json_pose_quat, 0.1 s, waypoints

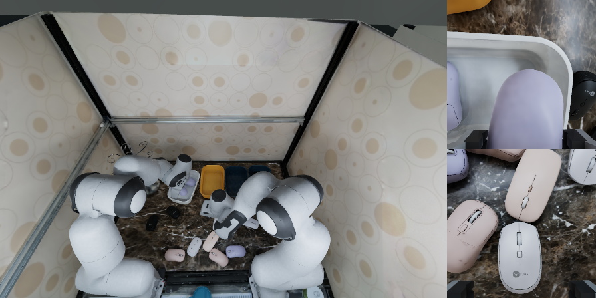R 289 -58 88, 0 1 -100, 22 98 1, 74. L 471 181 114, -8 23 -97, -96 24 14, 57. Camera -91 -49 1128, 66 -4 -75, -3 -100 3
{"right": {"position": [0.289, -0.058, 0.088], "rotation": [0.000, -0.109, -0.994, -0.004], "gripper": 0.074}, "left": {"position": [0.471, 0.181, 0.114], "rotation": [0.038, -0.606, 0.786, 0.120], "gripper": 0.057}}

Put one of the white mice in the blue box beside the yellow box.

{"right": {"position": [0.294, -0.055, 0.072], "rotation": [0.001, -0.111, -0.994, -0.002], "gripper": 0.075}, "left": {"position": [0.470, 0.180, 0.113], "rotation": [0.040, -0.604, 0.787, 0.119], "gripper": 0.017}}
